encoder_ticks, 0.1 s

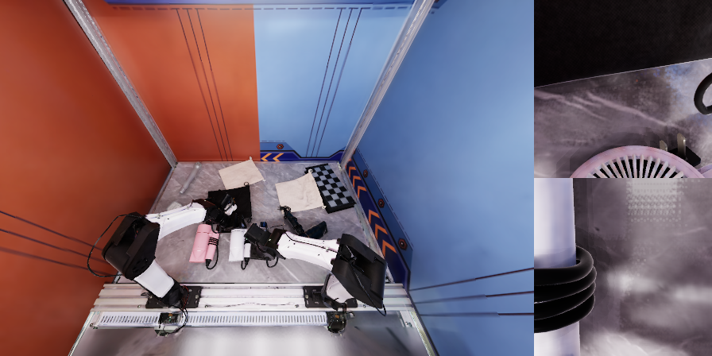R joints 59 91 50 -30 -5 61, 153 -18 33, 10 32 -94, 1 -95 -32, 39. L joints -28 100 58 -34 24 -32, 268 85 33, 0 -47 -88, 1 -88 47, 83. Camera -54 -64 793, 65 0 -76, 0 -100 -1
2724,3079,2615,1706,1993,2737,39,1731,3183,2708,1658,2325,1688,83

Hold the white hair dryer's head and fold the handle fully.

2710,3024,2686,1580,1986,2719,80,1726,3183,2747,1628,2343,1679,85
